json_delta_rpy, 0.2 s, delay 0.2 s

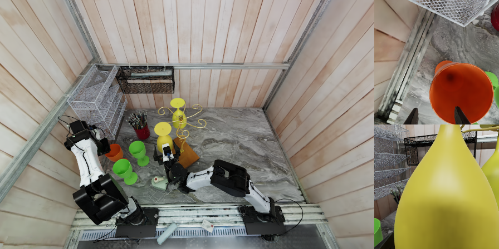R 296 177 199, 94 30 15, 31 -95 -2, 88. L 266 481 202, 35 16 -92, 40 -91 0, 36. Camera -124 66 882, 63 -1 -78, -2 -100 0

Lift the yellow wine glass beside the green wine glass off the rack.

{"right": {"position": {"x": 0.4, "y": 0.0, "z": -1.1}, "rotation": {"roll": -0.2, "pitch": 0.1, "yaw": 0.0}, "grip": 0.73}, "left": {"grip": 0.40}}
